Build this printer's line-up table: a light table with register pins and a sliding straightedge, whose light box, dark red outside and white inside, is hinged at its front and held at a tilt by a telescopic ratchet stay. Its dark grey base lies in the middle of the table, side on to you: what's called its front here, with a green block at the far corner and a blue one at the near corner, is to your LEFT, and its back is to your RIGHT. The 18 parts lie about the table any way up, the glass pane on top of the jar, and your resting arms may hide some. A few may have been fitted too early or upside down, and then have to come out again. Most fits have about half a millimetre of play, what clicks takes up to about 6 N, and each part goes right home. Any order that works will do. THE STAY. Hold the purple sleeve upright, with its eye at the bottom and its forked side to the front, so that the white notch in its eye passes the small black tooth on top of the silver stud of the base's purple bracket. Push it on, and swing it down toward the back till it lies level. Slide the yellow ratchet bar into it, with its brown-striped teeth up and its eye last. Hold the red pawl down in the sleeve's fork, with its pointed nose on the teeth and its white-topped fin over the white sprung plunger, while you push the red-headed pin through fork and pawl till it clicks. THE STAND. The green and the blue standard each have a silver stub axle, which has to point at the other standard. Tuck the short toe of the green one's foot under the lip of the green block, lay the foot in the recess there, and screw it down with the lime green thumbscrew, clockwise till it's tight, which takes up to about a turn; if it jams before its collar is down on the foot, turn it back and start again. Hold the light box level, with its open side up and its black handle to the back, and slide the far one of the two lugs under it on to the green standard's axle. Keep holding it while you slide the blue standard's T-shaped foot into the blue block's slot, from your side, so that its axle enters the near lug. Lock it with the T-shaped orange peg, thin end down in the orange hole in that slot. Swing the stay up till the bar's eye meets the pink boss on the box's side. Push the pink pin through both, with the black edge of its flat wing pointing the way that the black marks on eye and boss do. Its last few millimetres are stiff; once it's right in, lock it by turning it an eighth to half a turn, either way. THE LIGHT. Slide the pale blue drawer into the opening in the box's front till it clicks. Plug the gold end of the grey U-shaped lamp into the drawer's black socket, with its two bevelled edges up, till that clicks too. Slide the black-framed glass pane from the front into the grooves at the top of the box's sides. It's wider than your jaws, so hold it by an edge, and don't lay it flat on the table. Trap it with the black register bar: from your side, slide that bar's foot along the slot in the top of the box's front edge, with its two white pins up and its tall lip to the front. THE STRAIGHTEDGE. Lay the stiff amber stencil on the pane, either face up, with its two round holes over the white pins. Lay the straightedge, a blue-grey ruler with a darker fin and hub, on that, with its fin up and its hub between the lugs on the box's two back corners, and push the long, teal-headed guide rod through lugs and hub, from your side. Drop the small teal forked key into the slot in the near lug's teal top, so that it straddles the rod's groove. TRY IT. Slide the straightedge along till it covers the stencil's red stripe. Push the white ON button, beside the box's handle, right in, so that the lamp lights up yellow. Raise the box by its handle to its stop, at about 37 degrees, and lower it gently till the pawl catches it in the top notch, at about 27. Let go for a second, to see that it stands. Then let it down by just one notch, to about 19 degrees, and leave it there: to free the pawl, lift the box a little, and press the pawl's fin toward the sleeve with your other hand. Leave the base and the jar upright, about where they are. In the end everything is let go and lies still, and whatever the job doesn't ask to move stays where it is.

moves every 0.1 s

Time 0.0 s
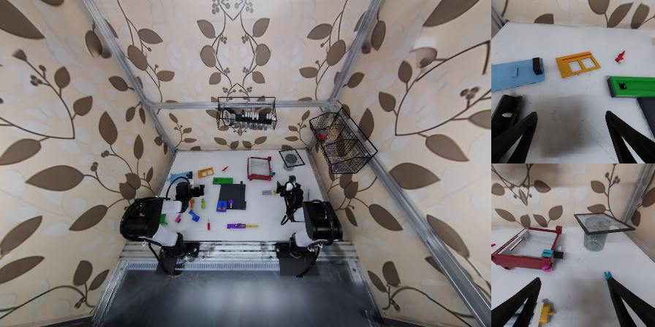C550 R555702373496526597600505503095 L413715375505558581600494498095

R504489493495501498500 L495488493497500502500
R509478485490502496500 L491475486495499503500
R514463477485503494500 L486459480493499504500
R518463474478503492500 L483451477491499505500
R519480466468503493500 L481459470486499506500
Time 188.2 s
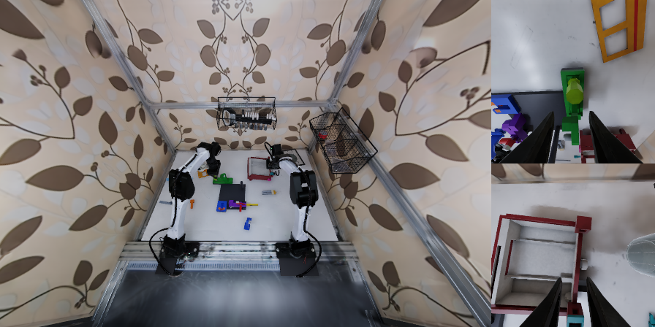C550 R537709408488586550599511505034 L446705389507600497507502600048

R505518513498510507500 L485497504502495507500
R497506511501504504500 L490496503501497504500
R494504510501502503500 L492496502501497503500
R495505509 L494496501
R495505508 L496496500
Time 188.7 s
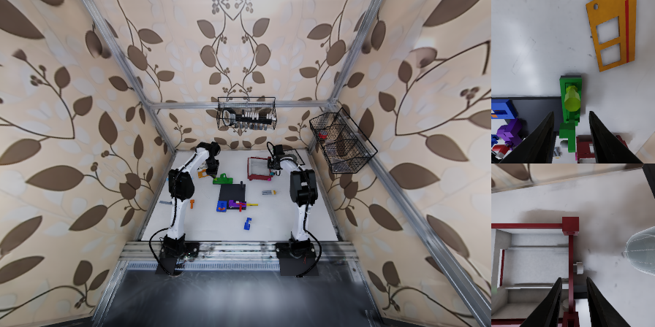C550 R538710410489586550599515497034 L443705390502600499504501600048

R496506506 L499496500
R497507503 L500496499
R497505500 L501497499
R498502500 L500499498
R498499501 L500499499
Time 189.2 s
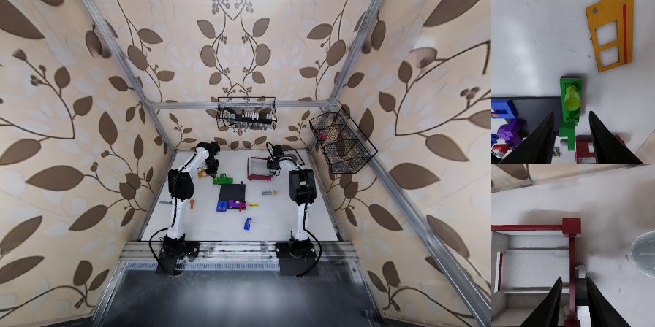C550 R538712411488586550599516497034 L443704390502600499503501600048

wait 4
R500502499
hold
hold
L498503501499500494500
L496507501498498489500
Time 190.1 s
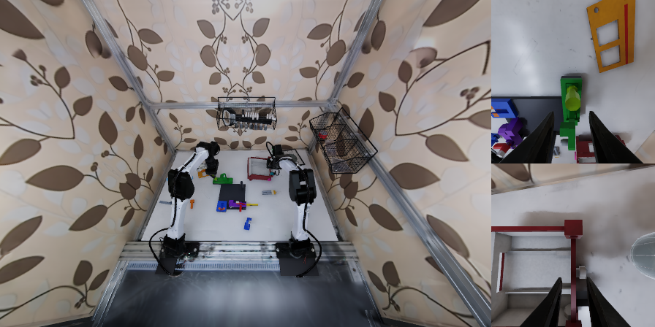C550 R537711412488586550599516498034 L442705390503600498503502600048

L494511501497498485500
L496510502498498484500
L502502505501500486500
L508498505503501489500
L511498504504502493500
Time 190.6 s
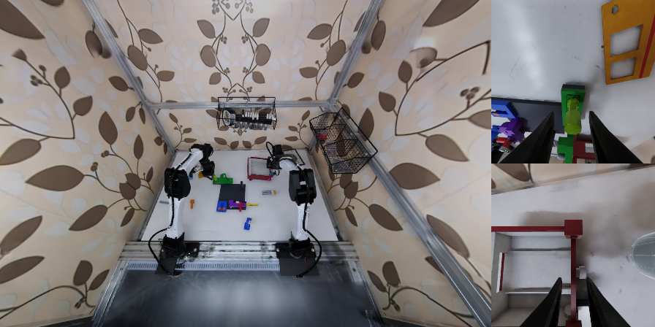C550 R537711412488586550599516498034 L438710390516598492498508600048

L510501502503502495500
L509502502503502497500
L508502503504502497500
L507501502503502497500
L506498502503501498500
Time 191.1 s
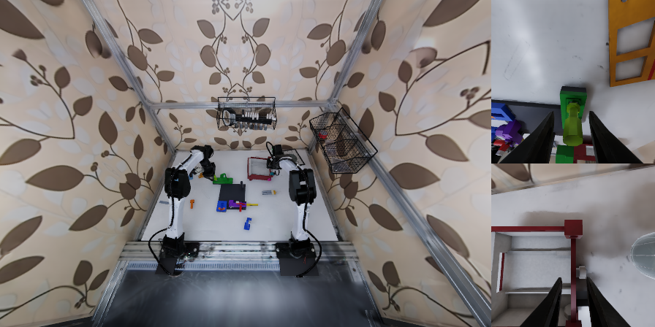C550 R537711412488586550599516498034 L439713390518598492499508600048

L506495503504501498500
L506495502503501498500
L505495502503501498500
L505494501503501498500
L505494501503501498500
